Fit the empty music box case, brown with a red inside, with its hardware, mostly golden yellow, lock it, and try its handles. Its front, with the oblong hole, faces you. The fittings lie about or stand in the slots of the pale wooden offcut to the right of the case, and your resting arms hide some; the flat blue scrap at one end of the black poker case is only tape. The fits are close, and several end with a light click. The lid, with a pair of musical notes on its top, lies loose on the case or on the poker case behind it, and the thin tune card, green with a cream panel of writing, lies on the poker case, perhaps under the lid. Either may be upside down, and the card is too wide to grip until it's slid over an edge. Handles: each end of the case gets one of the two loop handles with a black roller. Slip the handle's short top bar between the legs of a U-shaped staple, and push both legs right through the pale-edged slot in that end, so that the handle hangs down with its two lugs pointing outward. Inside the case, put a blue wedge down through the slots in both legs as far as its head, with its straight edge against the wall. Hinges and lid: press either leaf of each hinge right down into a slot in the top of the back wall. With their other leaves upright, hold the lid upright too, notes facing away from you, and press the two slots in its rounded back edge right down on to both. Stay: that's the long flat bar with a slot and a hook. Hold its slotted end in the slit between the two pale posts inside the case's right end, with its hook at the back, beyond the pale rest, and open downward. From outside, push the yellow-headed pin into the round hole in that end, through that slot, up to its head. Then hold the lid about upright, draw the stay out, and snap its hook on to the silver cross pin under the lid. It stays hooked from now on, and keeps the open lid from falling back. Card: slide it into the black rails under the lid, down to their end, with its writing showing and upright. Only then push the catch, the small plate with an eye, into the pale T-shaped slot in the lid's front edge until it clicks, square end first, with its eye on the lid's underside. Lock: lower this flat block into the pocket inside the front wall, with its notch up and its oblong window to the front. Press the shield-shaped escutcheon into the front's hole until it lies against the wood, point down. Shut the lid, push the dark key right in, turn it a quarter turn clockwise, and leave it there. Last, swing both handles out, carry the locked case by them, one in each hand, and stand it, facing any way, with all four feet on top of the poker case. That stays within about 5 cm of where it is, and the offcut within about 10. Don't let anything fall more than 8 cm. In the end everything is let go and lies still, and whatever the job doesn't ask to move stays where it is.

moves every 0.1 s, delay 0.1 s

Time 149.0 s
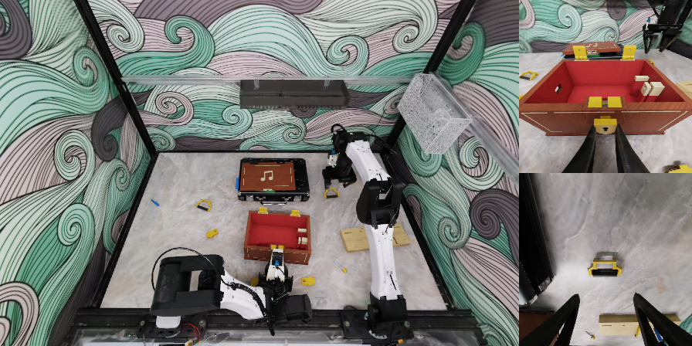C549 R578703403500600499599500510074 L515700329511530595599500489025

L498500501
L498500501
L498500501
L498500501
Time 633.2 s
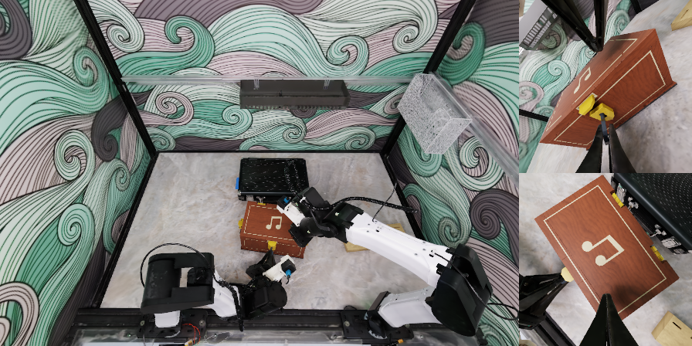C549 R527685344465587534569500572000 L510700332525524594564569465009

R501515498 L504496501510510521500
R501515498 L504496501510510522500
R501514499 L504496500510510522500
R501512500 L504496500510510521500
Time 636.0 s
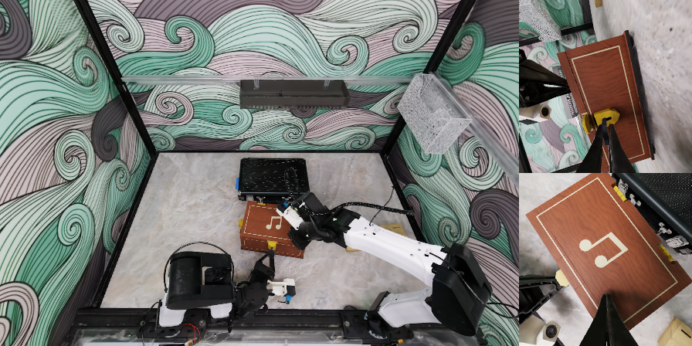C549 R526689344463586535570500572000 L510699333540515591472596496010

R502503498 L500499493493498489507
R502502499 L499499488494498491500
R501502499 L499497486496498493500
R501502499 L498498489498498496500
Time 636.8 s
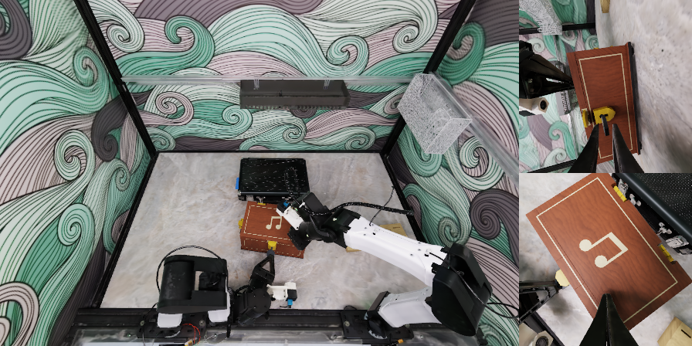C549 R526689344463586535570500572000 L510700328540517590483598489018

R501502499 L494498490499497497500
R501502499 L495497493499497498500
R501502499 L495497496
R501502499 L495497498
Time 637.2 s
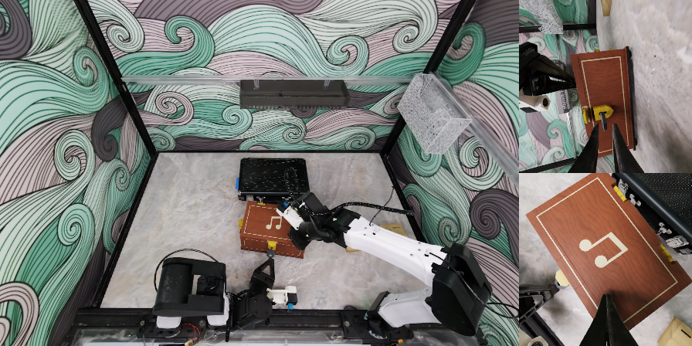C549 R526689344463586535570500572000 L510700326540517590485598488018

R501502499 L496497498
R501502499 L497497498
R501502499 L497496498
R501502499 L498497498
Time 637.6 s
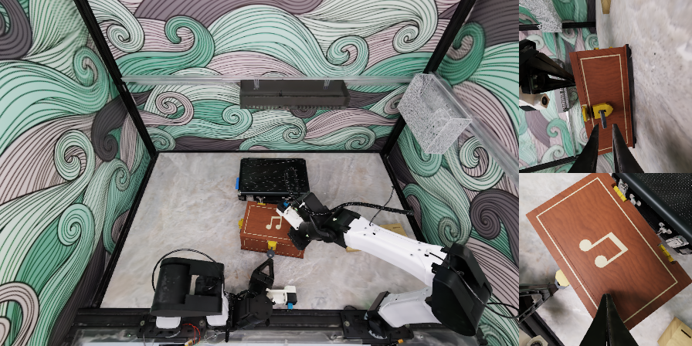C549 R526689344463586535570500572000 L510700326538517591485598487018

R501502499 L498498499
R501502499
R501502499
R501502499
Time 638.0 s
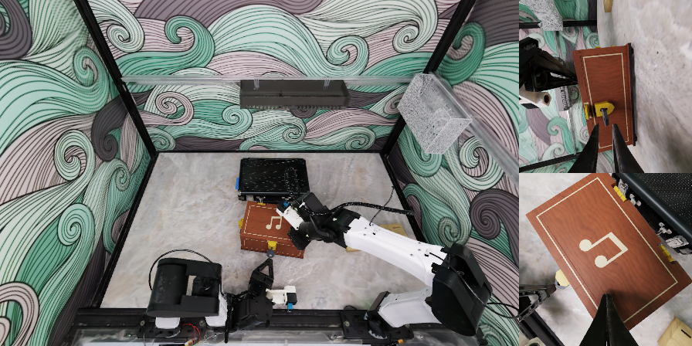C549 R526689344463586535570500572000 L509699325538517591486598488018

R501502499
R501502499
R501502499
R501502499 L499491496
R501502499 L498482493
R501502499 L495484485495501498500
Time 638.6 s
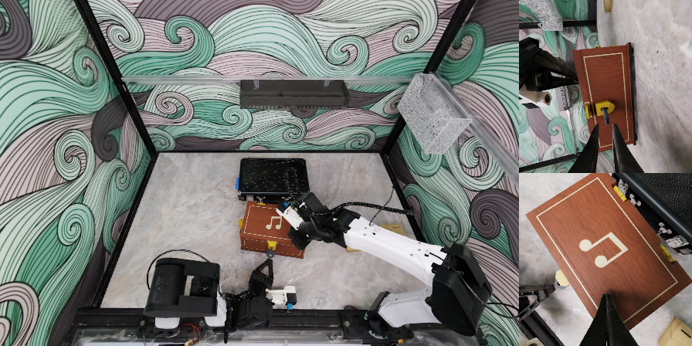C549 R526689344463586535570500572000 L509698325538517591486598488018

R501502499 L491494479491501498500
R501502499 L489508476488501500500
R501502499 L488515477487500501500
R501502499 L487516479485498500500
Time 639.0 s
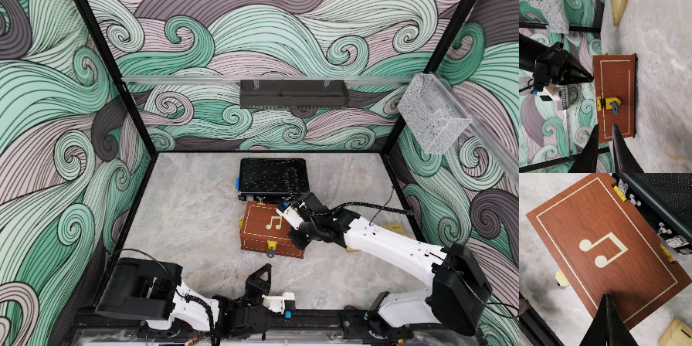C549 R526689344463586535570500572000 L508693317543521588492598480018

R501502499 L486514479484497498500
R501502499 L484513479480496496500
R501502499 L483514478477496495500
R501502499 L482514481475495494500
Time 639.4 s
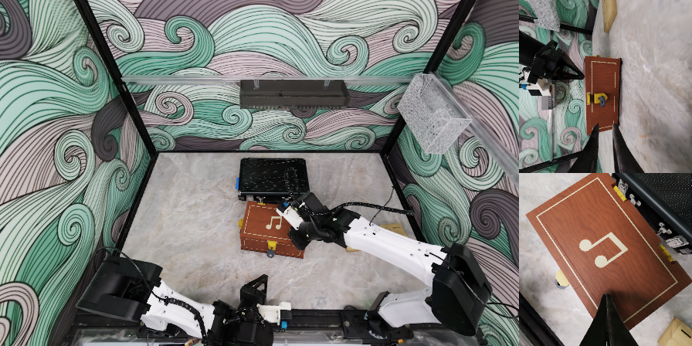C549 R526689344463586535570500572000 L505695310544533583498594465018

R501502499 L482514483474494494500
R501502499 L482514487474493494500
R501502499 L484513489474493493500
R501502499 L486512491473493492500
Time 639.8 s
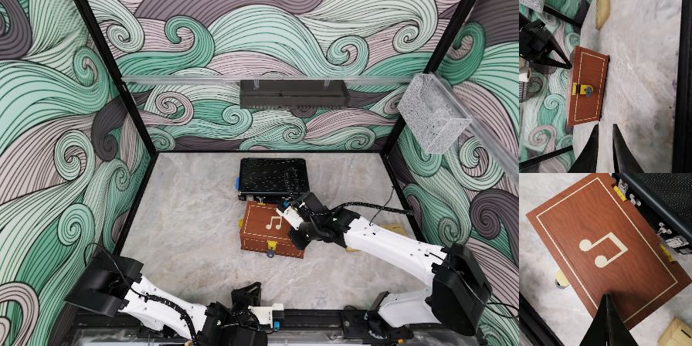C549 R526689344463586535570500572000 L500697305544548576508582444018

R501502499 L488511492473493492500
R501502499 L488512495474492492500
R501502499 L486514498475492493500
R501502499 L485516501475492494500
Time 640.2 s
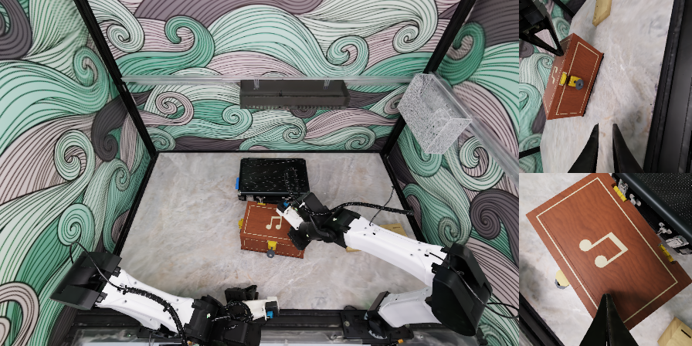C549 R526689344463586535570500572000 L497698303547559565523563426018

R501502499 L486515502475493493500
R501502499 L488514503475493493500
R501502499 L489513502476494492500
R501502499 L491513503476494492500
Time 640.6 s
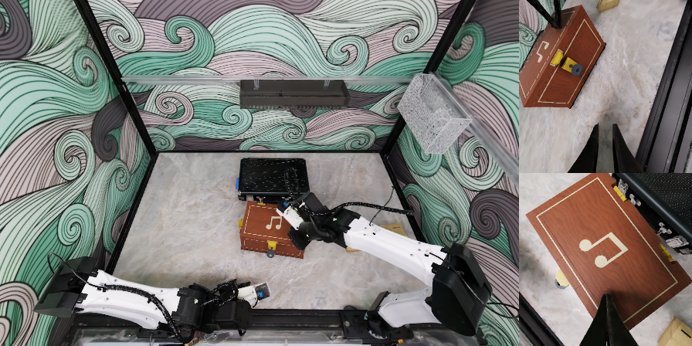C549 R526689344463586535570500572000 L493700306548568556538541417018

R501502499 L491512504476495491500
R501502499 L493511506476495491500
R501502499 L495510505476496490500
R501502499 L497509506476497489500
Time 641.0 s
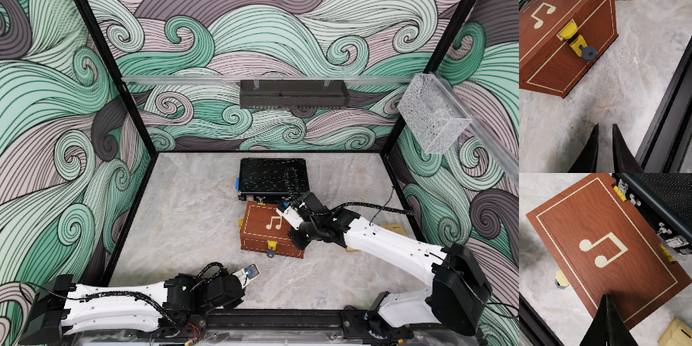C549 R526689344463586535570500572000 L489702311550573547553518417018

R501502499 L499508506477498487500
R501502499 L501506507479499486500
R501502499 L505502505482501486500
R501502499 L507500503485503488500
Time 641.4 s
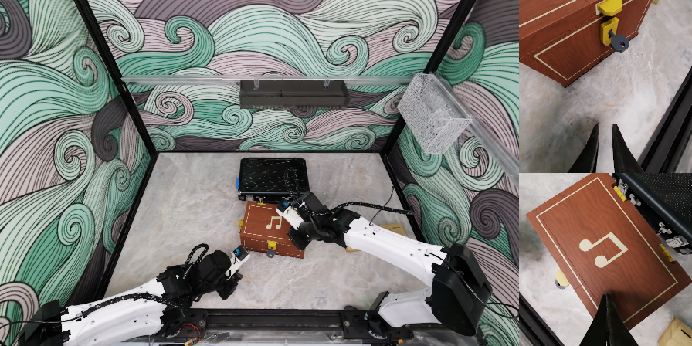C549 R526689344463586535570500572000 L484705317552576538565493424018

R501502499 L508500501488505490500
R501502499 L508499501491505491500
R501502499 L508497503493505491500
R501502499 L507496504494504491500
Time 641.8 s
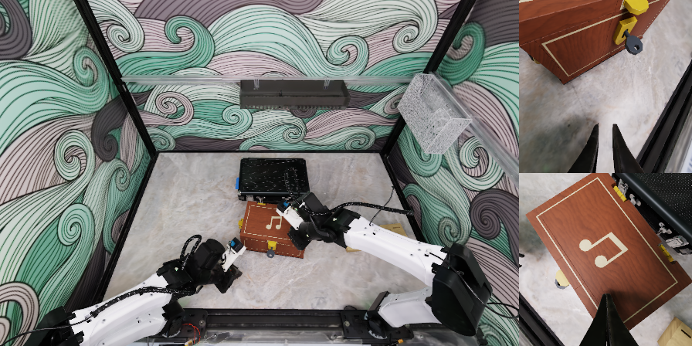C549 R526689344463586535570500572000 L484706319557577530567478429018

R501502499 L506496505495503492500
R501502499 L506495505495503492500
R501502499 L507494503497504493500
R501502499 L508494502499505495500
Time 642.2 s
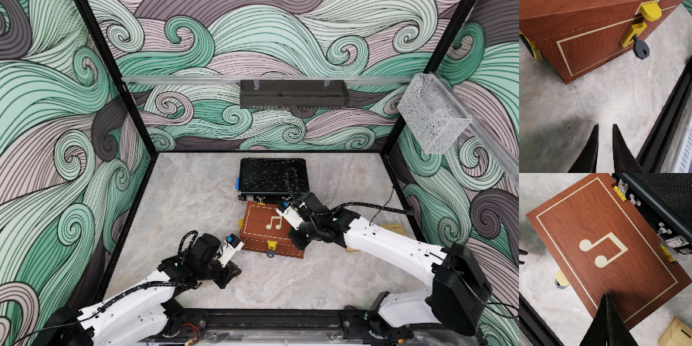C549 R526689344463586535570500572000 L483707321560576526567470433018

R501502499 L509493500501506496500
R501502499 L508493501502505496500
R501502499 L507493501502505497500
R501502499 L507493501502505497500
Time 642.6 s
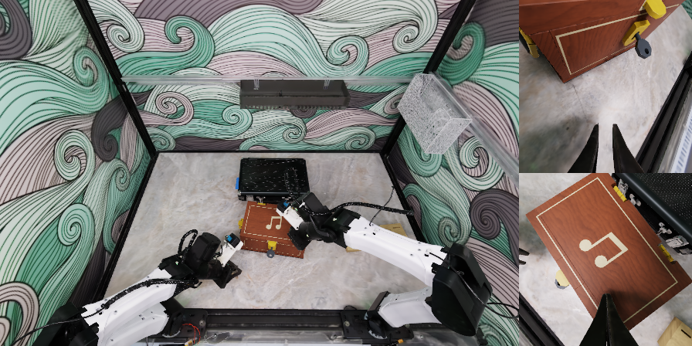C549 R526689344463586535570500572000 L484707320561576524567468433018

R501502499 L506494502502504497500
R501502499 L504494503502502498500
R501502499 L503494503
R501502499 L502496502
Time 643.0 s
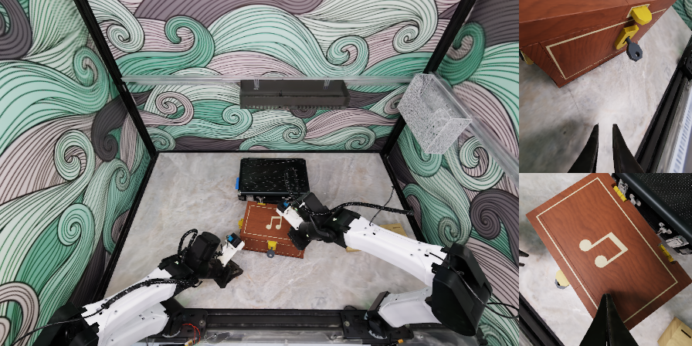C549 R526689344463586535570500572000 L485706320564574523563467430018

R501502499 L501498501
R501502499
R501502499
R501502499
R501502499 L504499494505503505500
R501502499 L509497487511506509500
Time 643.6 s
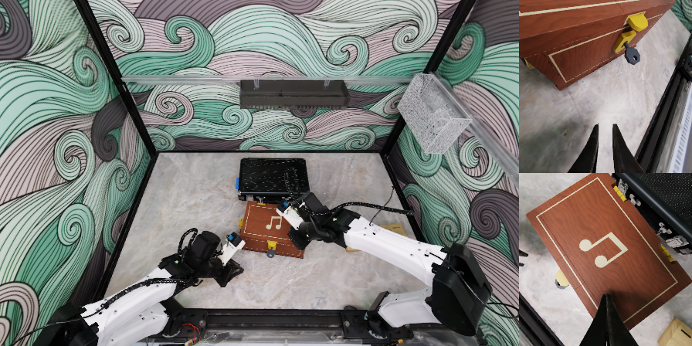C549 R526689344463586535570500572000 L485705321564573523563468429018

R501502499 L511497483516507513500
R501502499 L507497487519504515500
R501502499 L503498494520501517496
R501502499 L501499498521499517500
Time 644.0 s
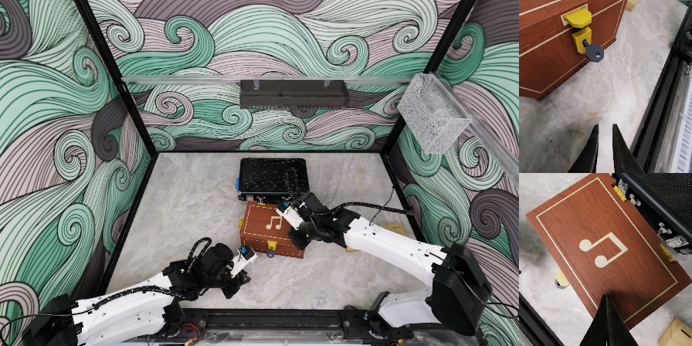C549 R526689344463586535570500572000 L492703313561575525552485416018

R501502499 L501498502522499517494
R501502499 L500500504523499517500
R501502499 L500499506523499517500
R501502499 L501496508524500516500
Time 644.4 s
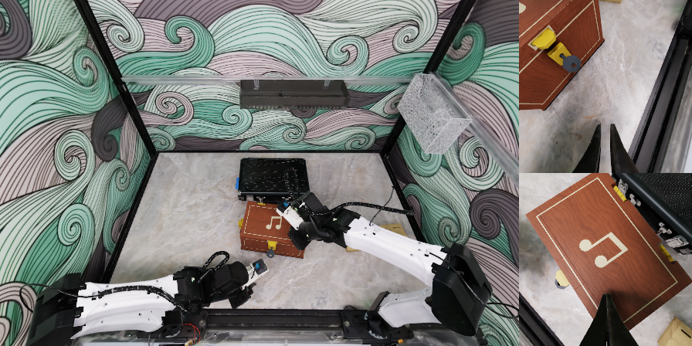C549 R526689344463586535570500572000 L496702309553577535545510411012

R501502499 L502494510525501516500
R501502499 L503492511526502515500
R501502499 L503493513527503516494
R501502499 L502493514527504516494
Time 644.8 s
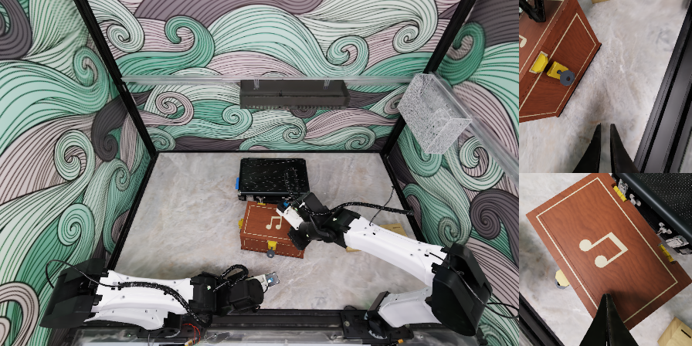C549 R526689344463586535570500572000 L500701309545575548536534413010

R501502499 L503492516528504516500
R501502499 L506490517528504515500
R501502499 L508488519528504515496
R501502499 L509486521528505514500
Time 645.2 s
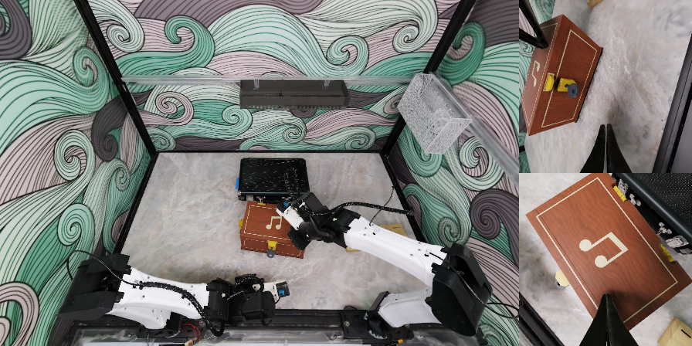C549 R526689344463586535570500572000 L503701311538569561522558421002

R501502499 L510485524529504514500
R501502499 L510485526529504514500
R501502499 L510486527528504513500
R501502499 L510485528527503512500
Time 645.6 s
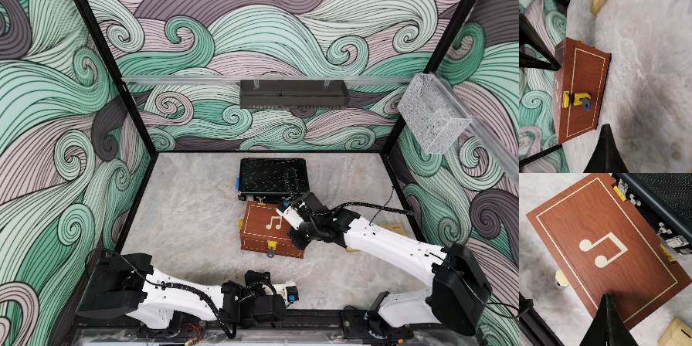C549 R526689344463586535570500572000 L508699316535558574507577436000

R501502499 L508485526524502510500
R501502499 L505487524521500509500
R501502499 L503489521518500508500
R501502499 L501491520516499507500
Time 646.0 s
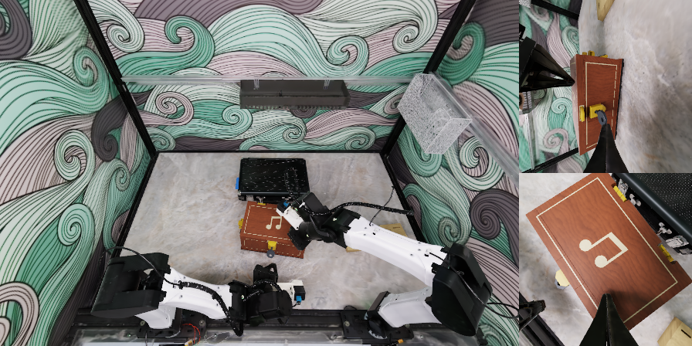C549 R526689344463586535570500572000 L513696322535546582496588452000

R501502499 L499496520513498506500
R501502499 L496500518510497505500
R501502499 L493503516507497504500
R501502499 L491503511505497503500
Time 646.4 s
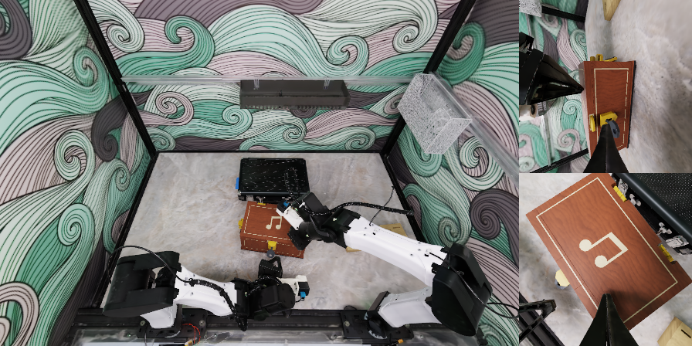C549 R526689344463586535570500572000 L516694327534539585493592461000

R501502499 L490505510504497503500
R501502499 L490508510503498503500
R501502499 L489511511502497503500
R501502499 L490512511502498503500
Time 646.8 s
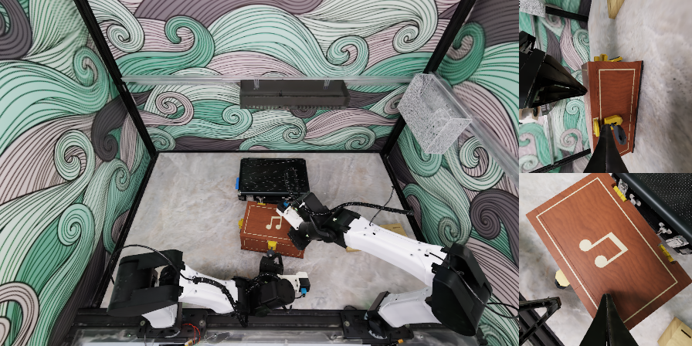C549 R526689344463586535570500572000 L516694329534537587493593463000

R501502499 L492510507501498503500
R501502499 L492509504501499503500
R501502499 L491508502
R501502499 L491508502
